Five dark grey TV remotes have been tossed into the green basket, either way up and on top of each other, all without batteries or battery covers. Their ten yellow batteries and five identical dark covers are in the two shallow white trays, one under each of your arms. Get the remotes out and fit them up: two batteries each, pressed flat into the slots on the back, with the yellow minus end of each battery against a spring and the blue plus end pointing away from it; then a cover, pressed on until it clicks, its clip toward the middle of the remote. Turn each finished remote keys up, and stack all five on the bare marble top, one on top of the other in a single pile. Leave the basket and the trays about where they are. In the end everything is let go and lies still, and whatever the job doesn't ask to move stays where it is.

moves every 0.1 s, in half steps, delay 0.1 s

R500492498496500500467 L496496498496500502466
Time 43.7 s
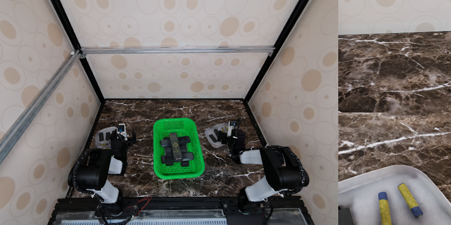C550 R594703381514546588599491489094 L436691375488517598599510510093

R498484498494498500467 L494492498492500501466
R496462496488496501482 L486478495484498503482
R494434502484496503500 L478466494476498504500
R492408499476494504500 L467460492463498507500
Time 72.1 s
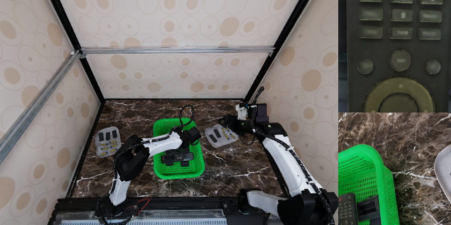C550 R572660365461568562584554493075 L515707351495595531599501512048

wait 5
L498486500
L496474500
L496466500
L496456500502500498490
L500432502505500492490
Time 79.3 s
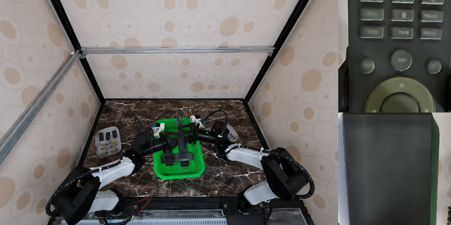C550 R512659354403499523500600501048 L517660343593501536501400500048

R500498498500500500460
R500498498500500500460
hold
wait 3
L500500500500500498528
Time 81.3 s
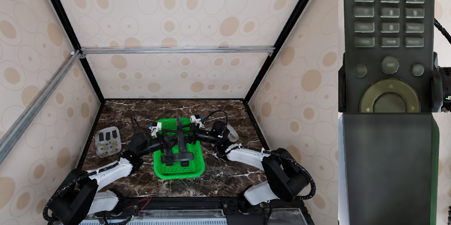C550 R513657353403499524499600501048 L511657343592497539498400497074

R570534499503518486490 L446522470503500514500
R578550500501524480490 L452530474509498521500
R560552500499518480490 L469536480507500521500
R560560504500522476490 L473542486508496527500
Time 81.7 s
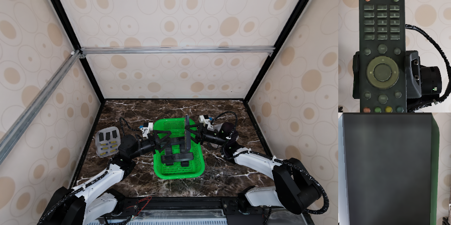C550 R524658353406502534504600505048 L502655341591498542502400490074

R566568509500526472490 L471544490512492531500
R564570509498524472490 L473540492512492529500
R569568511498526470490 L468538494516490533500
R575570512498528466490 L466540498517488535500
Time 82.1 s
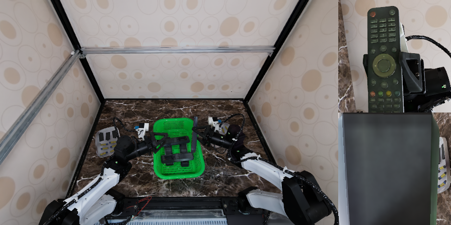C550 R533662355411510546514599507048 L498657340589504545513402483074

R568570507496524468490 L470536500516490533500
R572570507495524466490 L468530502518490533500
R578570508493524463490 L466528503519488538500
R570566505490520467490 L468520502518490533500
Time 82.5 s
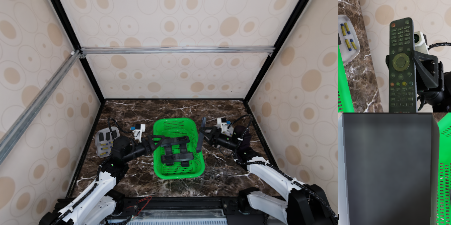C550 R545667357421520558528596505048 L493661340585512551528407476074

R574560503491520463490 L466512502522492534500
R578556504491518461490 L464516501521492536500
R572544505493516465490 L468516502518492533500
R576534508493514463490 L468516500517494535500
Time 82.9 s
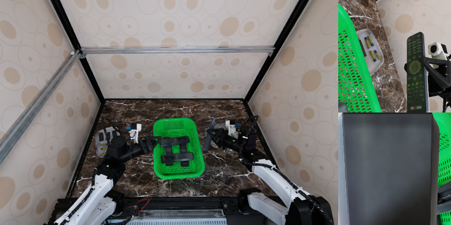C550 R557672359434534567544590498048 L488662341580518558542415468074

R578530508491514461490 L466514500517494537500
R570528505491512465490 L468514500515496535500
R572532503489510463490 L466514498515496537500
R576538502485508463490 L464516497517498539500
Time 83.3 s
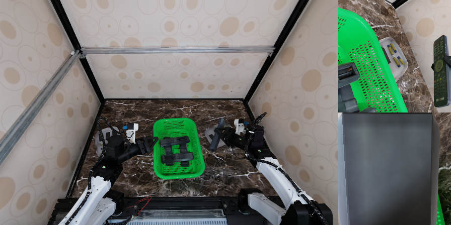C550 R568674361446545571557582492048 L483662342575525562555425463074

R570534501486508467490 L468516496513498535500
R574536503483506465490 L466514496513500537500
R576540500479506462490 L466514496513500539500
R570538501480504466490 L468512496513500535500
